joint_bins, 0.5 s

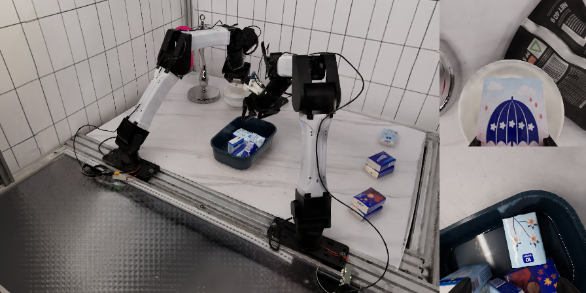R joints 37 112 91 -49 -23 -20, 319 20 116, 1 50 -87, 88 -42 -23, 67. L joints -16 136 129 -63 -13 -28, 534 196 113, 40 12 -91, 25 -97 -1, 44. Camera -589 -391 718, 69 41 -59, 52 -86 1

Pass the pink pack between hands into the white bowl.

127 127 115 145 129 96 195 128 128 129 127 128 127 93
